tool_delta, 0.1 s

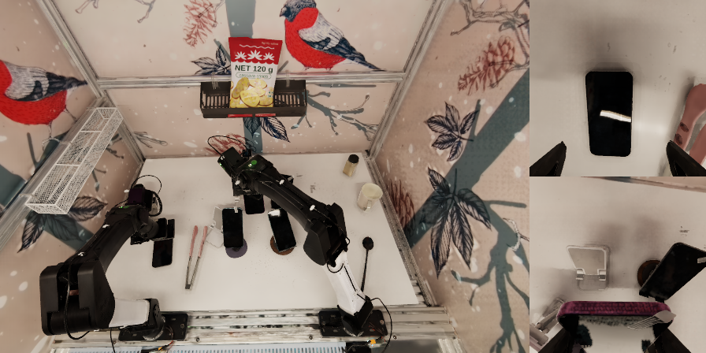R -57 698 521, 2 85 52, 100 -7 7, 71. L -392 808 388, -7 97 23, 98 3 19, 92. Camera 902, -1 78 63, 100 2 0

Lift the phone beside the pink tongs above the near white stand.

R523492478504513507484 L498496501498504500501
